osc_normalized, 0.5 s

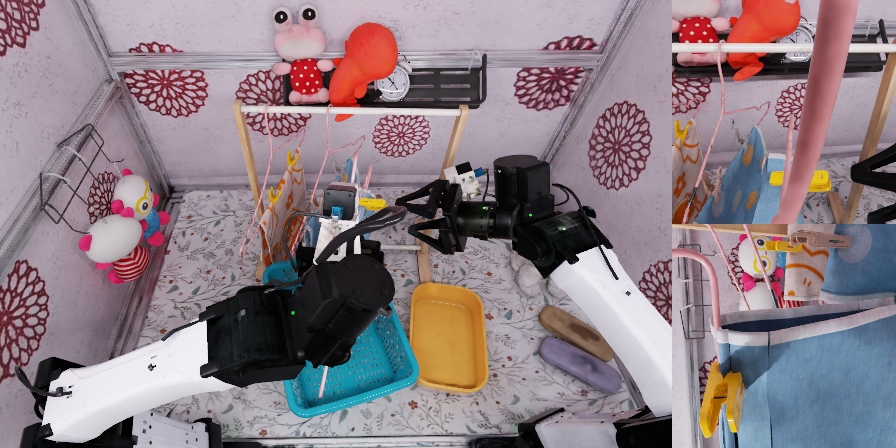R 308 -71 376, 40 83 -38, -5 -40 -92, 70. L 210 40 477, 97 -18 -14, -18 -98 3, 4. Camera -130 61 886, 64 -1 -77, -2 -100 -1

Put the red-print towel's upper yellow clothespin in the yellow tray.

[0.002, 0.000, -0.005, -0.002, 0.005, 0.000, -0.50, -0.001, -0.004, -0.003, -0.004, -0.002, -0.010, 1.00]
